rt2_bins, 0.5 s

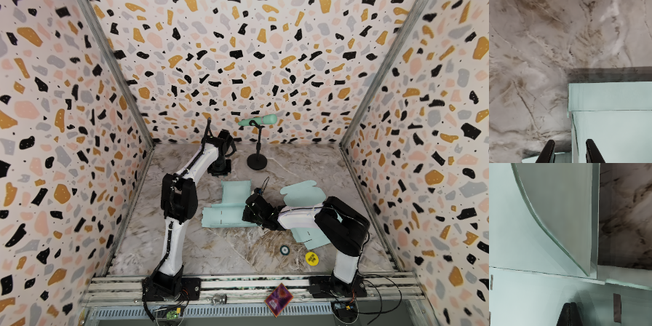R 294 27 16, 49 42 -77, 3 -89 -46, 0. L 440 147 111, 15 -1 -99, 3 -100 1, 23. Camera -129 63 868, 65 -3 -76, -2 -100 2

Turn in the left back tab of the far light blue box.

0 128 128 128 128 128 128 255 121 158 136 103 134 128 189
